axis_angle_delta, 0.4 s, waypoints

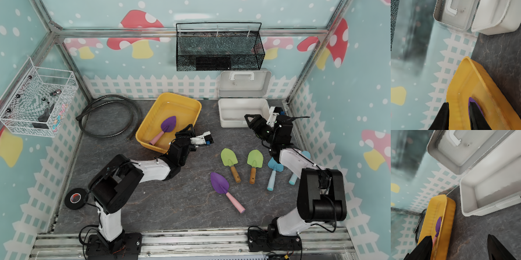R 458 -253 183, 85 40 -34, -3 -61 -79, 64. L 429 12 157, 94 -27 -22, -30 -30 -90, 23. Camera -118 27 940, 57 -4 -82, -2 -100 3

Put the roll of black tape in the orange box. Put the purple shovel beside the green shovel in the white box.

right position: -14.4 4.2 -5.0; rotation: -0.70 0.34 0.63 39.0; gripper: 6.3
left position: -5.9 12.5 -2.5; rotation: -0.54 0.37 0.76 37.8; gripper: 3.2
